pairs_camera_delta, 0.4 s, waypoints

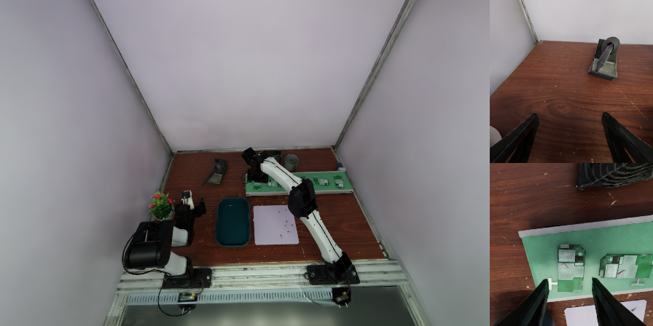R 73 101 993, 6 46 88, 99 5 -9, 56. L -271 203 929, -9 -44 89, 99 -11 5, 86. Camera 898, -3 -64 -77

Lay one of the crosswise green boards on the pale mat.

R: position x=+1 y=+2 z=+13 rotation rx=+0.5 ry=+1.1 rz=+1.8 grip=-1 | L: position x=+0 y=+0 z=+0
